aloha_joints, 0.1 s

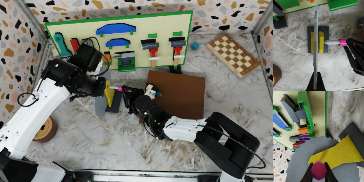R joints 53 109 51 43 14 111, 344 81 136, 76 60 -26, -37 8 -92, 21. L joints -26 90 89 -72 -6 -17, 310 174 213, 31 -4 -95, -14 -99 0, 2. Camera -13 -21 860, 44 7 -90, 3 -100 -6
[-0.454, 1.576, 1.551, -1.256, -0.103, -0.291, 0.03, 0.917, 1.903, 0.890, 0.742, 0.244, 1.935, 0.23]

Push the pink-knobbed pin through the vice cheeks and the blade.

[-0.435, 1.607, 1.590, -1.231, -0.092, -0.274, 0.00, 0.917, 1.903, 0.890, 0.742, 0.244, 1.935, 0.00]
